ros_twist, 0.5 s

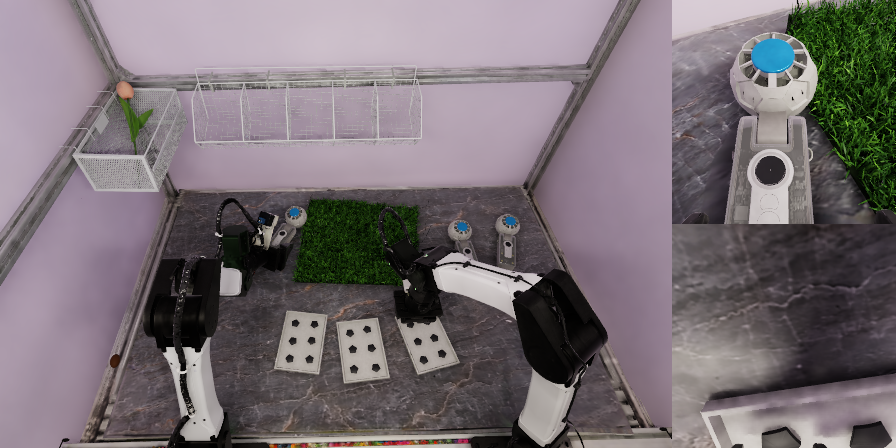R 286 -117 27, 3 3 -100, 3 -100 -2, 32. L 515 220 45, 78 -43 -45, -47 -88 2, 74. Camera -120 67 878, 64 -1 -77, -2 -100 -1

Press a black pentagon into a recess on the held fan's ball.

right_twist: {linear: {x: 0.000, y: 0.000, z: 0.000}, angular: {x: 0.00, y: 0.00, z: 0.00}}
right_gripper: {position: 0.031}
left_twist: {linear: {x: 0.006, y: 0.009, z: -0.024}, angular: {x: 0.00, y: -0.01, z: 0.01}}
left_gripper: {position: 0.073}
